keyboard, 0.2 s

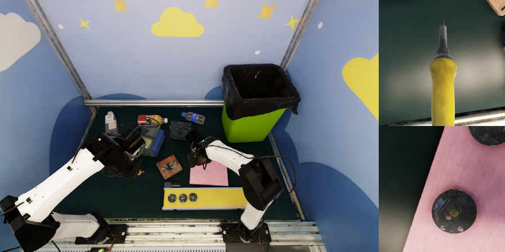R 50 806 429, -9 96 26, 96 1 29, 53. L -222 667 302, 3 99 14, 98 0 -18, 14. Camera 879, 1 77 64, 100 -1 0

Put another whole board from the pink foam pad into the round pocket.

R> f4 w1 L> x14
